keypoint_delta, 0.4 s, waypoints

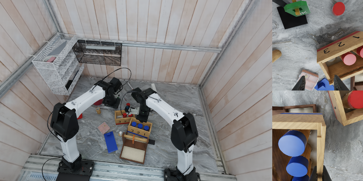R 48 747 374, -7 99 -9, 29 11 95, 7. L -136 738 472, 7 99 15, 94 -2 -33, 43. Camera 880, 1 77 64, 100 -2 0

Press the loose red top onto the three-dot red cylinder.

R493512503490498499483498486 L576503573513492532498496518
